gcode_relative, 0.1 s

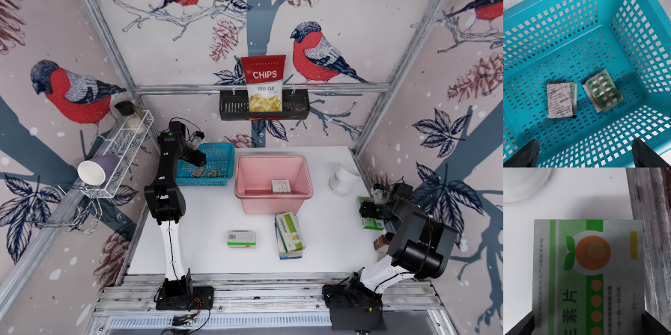R 315 -475 55, 43 -6 -90, -15 -99 -1, 74. L 543 317 168, 40 -22 -89, -48 -88 -1, 77. Camera -122 61 886, 65 0 -76, -1 -100 0

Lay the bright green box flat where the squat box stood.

T1 G91 G1 X0.6 Y-0.2 Z-4.7 A0.0 B0.0 C0.0 S69.7
T2 G91 G1 X0.0 Y0.0 Z0.0 A0.0 B0.0 C0.0 S76.2
